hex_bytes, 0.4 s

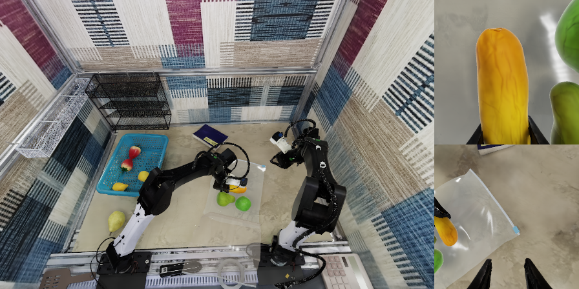R 252 727 483, -46 79 40, 77 13 63, 36. L 33 863 409, 31 95 -6, -26 3 -96, 37. Camera 883, -2 79 62, 100 2 0

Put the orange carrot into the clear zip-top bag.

8008008008008008009B58038158007ED80A8065F7
